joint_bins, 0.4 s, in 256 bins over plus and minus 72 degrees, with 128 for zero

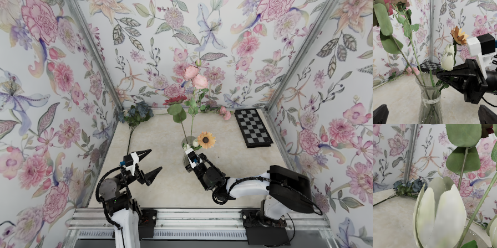R joints 71 94 37 63 40 -19, 243 57 249, 86 50 10, 46 -85 25, 3. L joints 23 16 10 33 77 -26, 171 199 285, 57 -82 10, -82 -57 1, 95. Camera -128 62 882, 64 0 -77, 0 -100 0

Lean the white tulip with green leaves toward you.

128 128 128 128 128 128 0 128 128 128 128 128 128 255
